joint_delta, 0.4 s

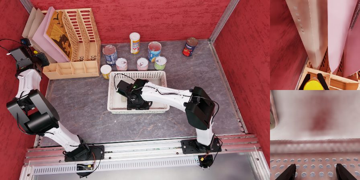R joints 57 115 91 -64 4 59, 214 14 67, 7 -2 -100, -6 -100 2, 59. L joints 29 105 82 -10 10 6, 487 536 201, 81 25 -53, 30 -95 1, 12. Camera -81 43 853, 46 -2 -89, -6 -100 -1

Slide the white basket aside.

R474516568449502470501 L497501477527498499488
